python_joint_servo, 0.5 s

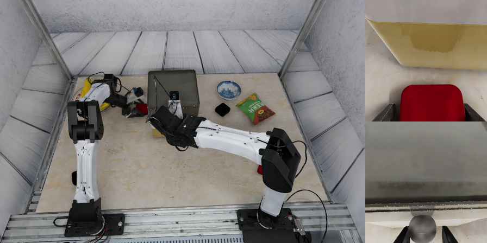R joints 58 103 83 -32 43 41, 336 16 187, 81 1 -59, 2 -100 1, 34. L joints 0 150 124 -58 50 81, 514 178 13, 7 -76 -64, -100 -10 0, 66. Camera -155 15 867, 57 -3 -82, -4 -100 2
right.servo_j([1.018, 1.800, 1.449, -0.567, 0.756, 0.715])
right.gripper.move(0.034)
left.servo_j([-0.004, 2.620, 2.166, -1.011, 0.866, 1.419])
left.gripper.move(0.066)

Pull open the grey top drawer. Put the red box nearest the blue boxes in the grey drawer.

right.servo_j([1.011, 1.828, 1.455, -0.538, 0.747, 0.692])
right.gripper.move(0.014)
left.servo_j([-0.006, 2.603, 2.136, -0.997, 0.867, 1.414])
left.gripper.move(0.043)
